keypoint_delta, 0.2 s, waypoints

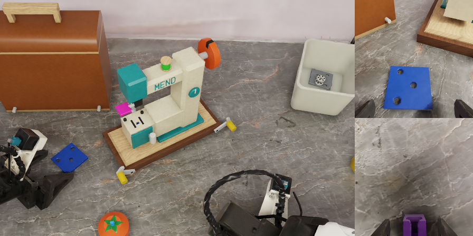R 190 658 218, 17 83 53, 96 -1 -29, 49. L -235 651 344, 59 46 66, 76 -5 -65, 83. Camera 681, 3 81 59, 100 -4 0

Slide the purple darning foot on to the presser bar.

R500500500496500501504500499 L497492504507486505500479511
